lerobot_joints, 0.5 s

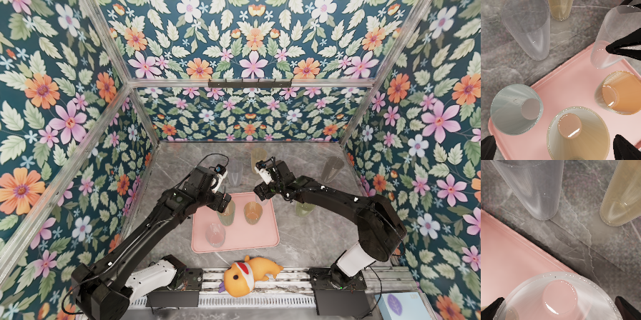R joints 38 93 62 -18 0 0, 344 -40 135, 50 40 -77, 62 -78 0, 82. L joints -32 62 57 -44 1 0, 258 144 221, 55 -34 -76, -53 -85 0, 93. Camera -119 63 888, 63 0 -78, -1 -100 0
{"right_j1.pos": 38.1, "right_j2.pos": 93.4, "right_j3.pos": 62.0, "right_j4.pos": -17.5, "right_j5.pos": -0.3, "right_j6.pos": -0.3, "right_grip.pos": 89, "left_j1.pos": -31.5, "left_j2.pos": 61.6, "left_j3.pos": 56.6, "left_j4.pos": -43.6, "left_j5.pos": 0.8, "left_j6.pos": -0.2, "left_grip.pos": 100}

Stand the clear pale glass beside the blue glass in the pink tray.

{"right_j1.pos": 38.2, "right_j2.pos": 93.6, "right_j3.pos": 62.2, "right_j4.pos": -18.1, "right_j5.pos": -0.2, "right_j6.pos": -0.7, "right_grip.pos": 100, "left_j1.pos": -29.9, "left_j2.pos": 68.3, "left_j3.pos": 59.6, "left_j4.pos": -39.9, "left_j5.pos": 1.1, "left_j6.pos": 0.2, "left_grip.pos": 100}
